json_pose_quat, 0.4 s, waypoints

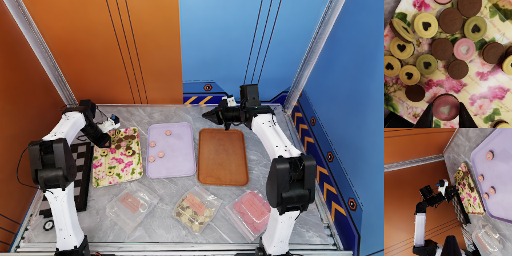R 457 -114 258, 32 87 -38, -23 -32 -92, 0. L 472 329 58, 16 -15 -97, -64 -77 1, 29. Camera -128 -62 881, 64 0 -77, 0 -100 -1
{"right": {"position": [0.457, -0.114, 0.258], "rotation": [0.552, -0.809, 0.191, -0.070], "gripper": 0.000}, "left": {"position": [0.472, 0.329, 0.058], "rotation": [0.043, 0.935, -0.336, 0.104], "gripper": 0.029}}

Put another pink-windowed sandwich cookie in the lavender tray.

{"right": {"position": [0.457, -0.114, 0.259], "rotation": [0.552, -0.809, 0.190, -0.070]}, "left": {"position": [0.421, 0.161, 0.058], "rotation": [0.038, 0.942, -0.318, 0.101], "gripper": 0.027}}
